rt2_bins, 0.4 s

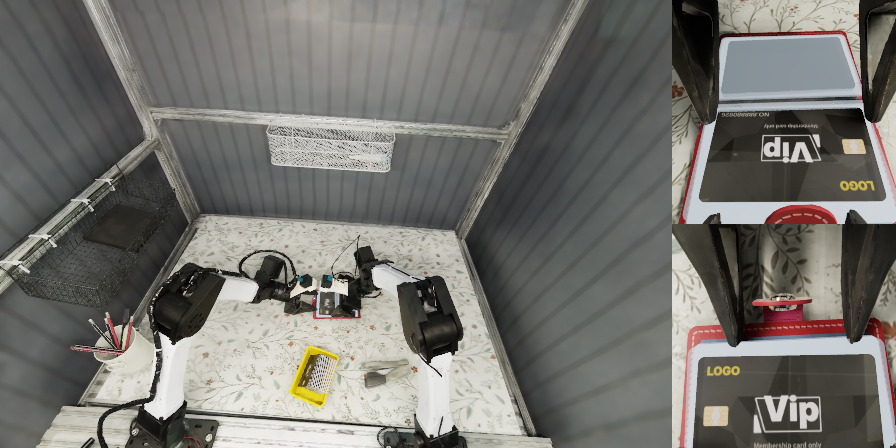R 371 -68 23, -2 63 -77, 100 3 0, 84. L 373 5 16, 4 -88 -47, -100 -4 -1, 55. Camera -78 -69 843, 70 1 -71, 5 -100 3

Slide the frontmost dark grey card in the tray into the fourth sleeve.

0 128 121 129 121 128 130 36 128 128 128 128 129 128 107
